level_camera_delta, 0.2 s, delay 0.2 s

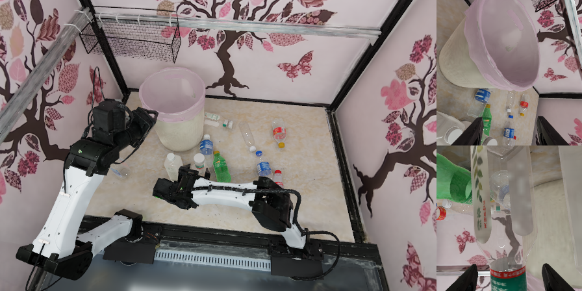R -64 779 388, 16 49 85, -97 -6 22, 63. L -207 571 455, 29 50 81, 59 -77 26, 53. Camera 935, 1 84 54, 100 -2 0

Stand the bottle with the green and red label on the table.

R507445479485513532500
